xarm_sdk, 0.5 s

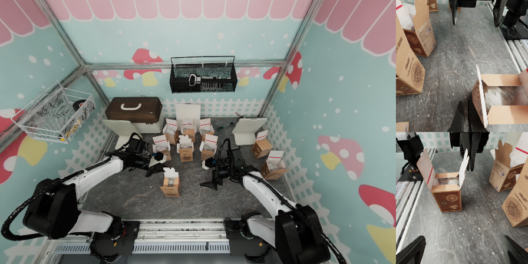R 212 -102 136, 5 90 -44, 100 -8 -3, 92. L 245 85 128, -4 -86 -51, -100 1 5, 3. Camera -55 -76 795, 63 0 -77, 0 -100 0
right.set_servo_cartesian([212.1, -101.7, 135.7, -175.7, -63.8, 81.8])
right.set_gripper_position(837)
left.set_servo_cartesian([245.0, 84.7, 127.6, 174.0, -58.9, -85.7])
left.set_gripper_position(30)

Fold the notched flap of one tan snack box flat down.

right.set_servo_cartesian([226.8, -152.5, 133.0, -171.4, -67.5, 75.6])
right.set_gripper_position(846)
left.set_servo_cartesian([186.8, 74.0, 128.9, 178.5, -59.3, -88.2])
left.set_gripper_position(26)
